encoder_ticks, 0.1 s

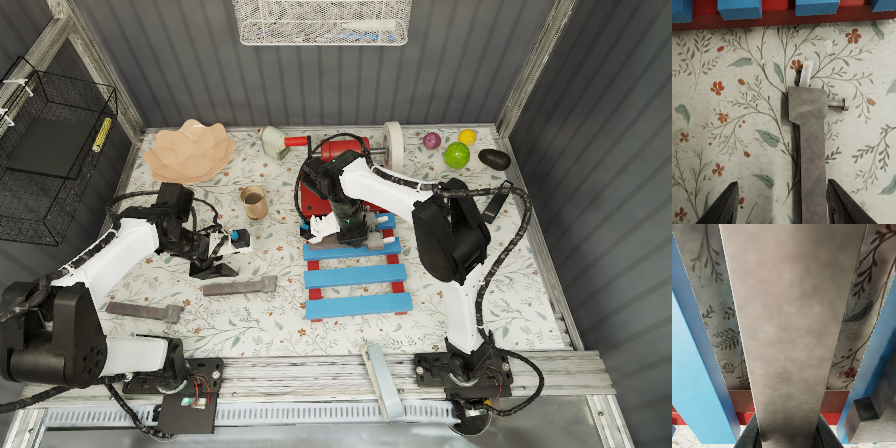R joints 41 115 93 -74 9 -51, 282 -91 86, 1 -19 -98, 100 5 0, 24. L joints -7 74 45 -49 31 78, 223 191 98, 10 -53 -84, -99 -5 -9, 54. Camera -177 -38 863, 54 -1 -84, -2 -100 -1
2514,3360,3106,1204,2154,1466,24,1974,2893,2563,1488,2402,2936,54

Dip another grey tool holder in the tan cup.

2514,3360,3106,1204,2154,1466,0,1966,2890,2539,1454,2388,2929,54
